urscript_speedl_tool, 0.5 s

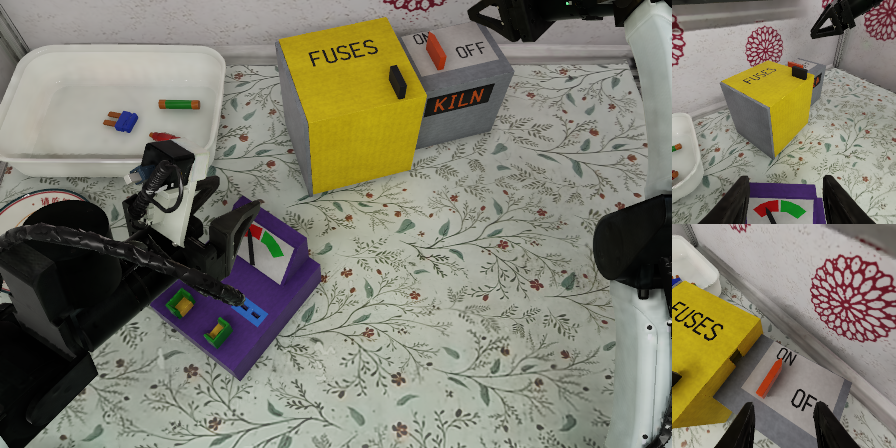R 201 452 583, -60 56 56, 67 -1 74, 40. L -110 456 283, 55 27 79, 82 0 -57, 49. Camera 708, 0 87 49, 100 0 0

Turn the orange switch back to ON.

speedl(in_tool([-0.002, -0.001, 0.001, 0.00, 0.00, 0.00]), a=5) # right
rq_move(146) # right
speedl(in_tool([0.000, 0.000, 0.000, 0.00, 0.00, 0.00]), a=5) # left
rq_move(121) # left
